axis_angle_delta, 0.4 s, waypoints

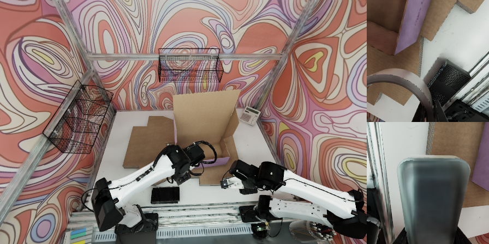R 118 -195 150, 28 1 -96, 96 6 28, 48. L 162 98 187, 21 5 -98, -87 -45 -21, 10. Camera -104 102 887, 64 -6 -77, -7 -100 1

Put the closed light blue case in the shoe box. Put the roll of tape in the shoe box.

right position: 3.8 -1.7 2.7; rotation: 0.21 -0.97 0.10 6.1; gripper: 0.5
left position: -0.2 -4.9 1.9; rotation: -0.05 0.15 -0.99 18.8; gripper: 0.0
